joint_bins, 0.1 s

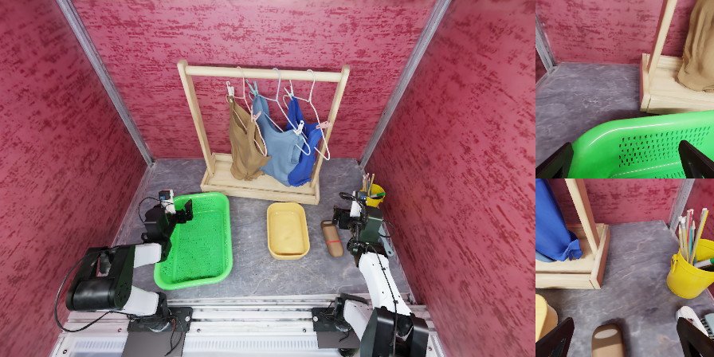R joints -13 59 30 1 -9 -2, 338 -359 172, 89 -6 -46, -8 -100 -3, 96. L joints 3 85 22 47 4 -3, 393 314 123, 96 -2 -27, 0 -100 7, 96. Camera -120 -26 899, 64 -3 -77, 0 -100 3

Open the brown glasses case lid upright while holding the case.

124 139 148 82 132 121 255 128 128 128 128 128 128 255
